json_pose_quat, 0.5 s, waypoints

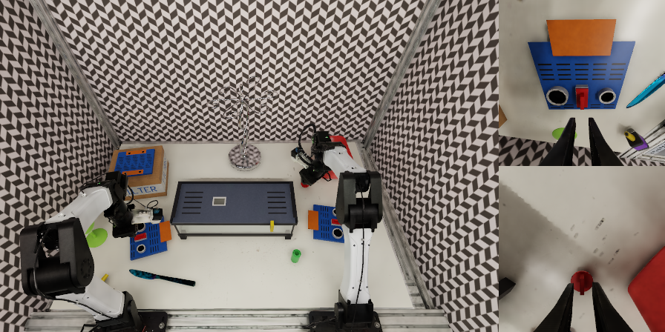R 500 -262 38, 23 17 -96, 64 -77 1, 27. L 267 358 67, 0 3 -100, -96 -28 0, 16. Camera -119 -37 889, 63 0 -78, 0 -100 -1
{"right": {"position": [0.500, -0.262, 0.038], "rotation": [0.044, -0.931, -0.335, -0.138], "gripper": 0.027}, "left": {"position": [0.267, 0.358, 0.067], "rotation": [0.011, -0.801, 0.599, 0.011], "gripper": 0.016}}

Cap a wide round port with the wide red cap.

{"right": {"position": [0.497, -0.262, 0.033], "rotation": [0.041, -0.932, -0.335, -0.132]}, "left": {"rotation": [0.012, -0.801, 0.599, 0.011], "gripper": 0.015}}
